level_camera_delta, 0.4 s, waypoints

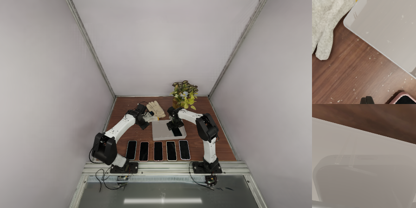R 162 872 451, 1 100 -2, 95 -1 31, 93. L -95 760 419, 25 95 20, 64 -1 -77, 0. Camera 893, -1 76 65, 100 1 0

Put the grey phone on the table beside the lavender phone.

R501501500500500500464 L496500496501499501500
